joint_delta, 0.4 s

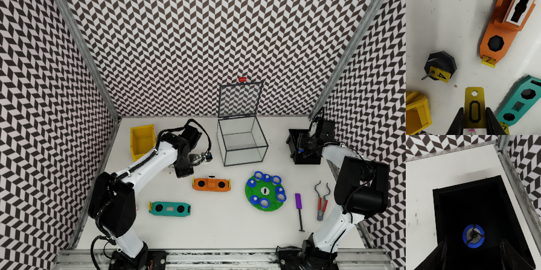R joints -14 105 68 -8 -2 0, 476 -420 109, 68 -16 -72, -23 -97 0, 59. L joints -30 96 79 -62 -6 45, 309 145 139, 20 0 -98, -94 -27 -19, 25. Camera -117 62 886, 63 1 -77, 0 -100 -1

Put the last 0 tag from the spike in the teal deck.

R500500500500500500501 L365556537325412454496
